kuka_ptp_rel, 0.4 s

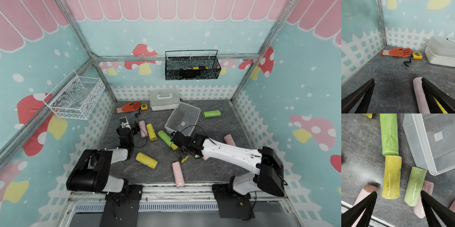R joints 59 91 67 -50 14 14, 215 -38 110, 36 9 -93, 64 -75 17, 90. L joints -5 87 21 51 -21 -7, 390 336 120, 93 29 -24, 31 -95 4, 94. Camera -54 42 797, 62 -1 -78, -1 -100 0

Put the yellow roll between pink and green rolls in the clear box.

R: PTP_REL {A1 0.43, A2 0.66, A3 -0.06, A4 0.47, A5 0.05, A6 0.53}
R: GRIP(89.6)
